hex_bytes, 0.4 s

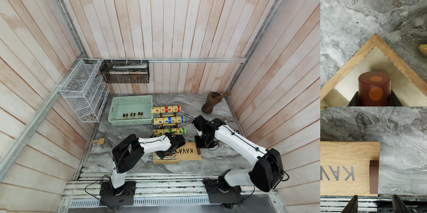R 250 779 318, 0 100 0, 100 0 3, 44. L 2 866 323, -25 94 23, 69 0 73, 34. Camera 904, 0 77 63, 100 0 0

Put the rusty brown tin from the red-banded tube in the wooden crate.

8008008008008008008758007FE7F6800800800C14
